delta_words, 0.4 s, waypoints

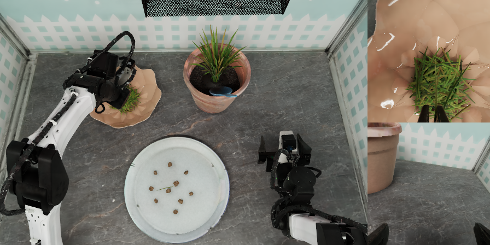R 276 808 302, 4 22 98, 98 -17 0, 94. L -218 835 470, 7 90 42, 85 17 -49, 6. Camera 916, -1 91 40, 100 1 0

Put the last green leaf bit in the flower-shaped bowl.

R right 0 L right 6 down 8 away 18 tipaway 3 cw 2 tipright 2 open 15
